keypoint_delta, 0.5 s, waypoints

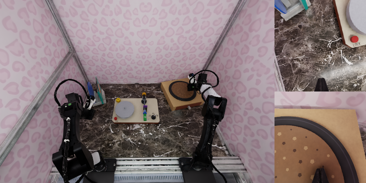R 472 794 728, -12 73 68, 98 -3 21, 0. L -316 696 386, 11 91 40, 97 0 -25, 0. Camera 888, -1 76 65, 100 1 0

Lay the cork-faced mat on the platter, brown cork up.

R540489490518500505519499502 L500500500500500499500500499
